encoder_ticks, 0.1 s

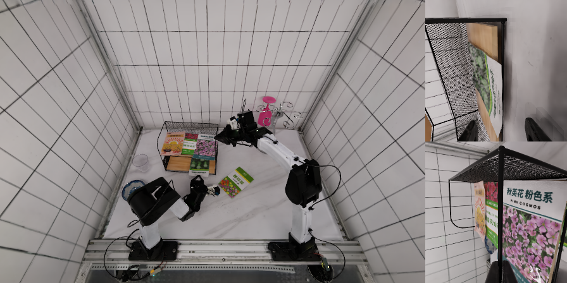R joints 26 116 105 -27 -38 56, 452 29 244, 29 82 -49, -2 -51 -86, 5. L joints -45 104 23 49 -38 70, 324 126 39, 91 -4 -42, -42 3 -91, 46. Camera -124 47 889, 65 0 -76, 0 -100 0
2343,3368,3242,1746,1618,2686,5,1538,3236,2306,2604,1612,2841,46

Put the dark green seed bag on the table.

2343,3368,3242,1746,1618,2686,0,1559,3303,2317,2672,1624,2853,45
